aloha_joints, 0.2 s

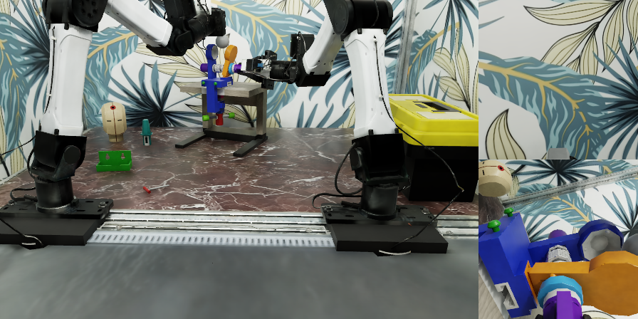R joints 16 113 69 45 -51 -78, 469 -38 242, 39 92 0, 20 -9 97, 24. L joints -32 105 76 46 -9 3, 490 26 388, 88 -39 28, -40 -91 0, 14. Camera -658 -73 354, 95 4 -32, 4 -100 0
[-0.559, 1.824, 1.321, 0.808, -0.153, 0.045, 0.15, 0.274, 1.975, 1.205, 0.780, -0.895, -1.355, 0.25]

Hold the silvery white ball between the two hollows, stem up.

[-0.560, 1.833, 1.277, 0.837, -0.156, 0.039, 0.00, 0.274, 1.975, 1.205, 0.780, -0.895, -1.355, 0.00]
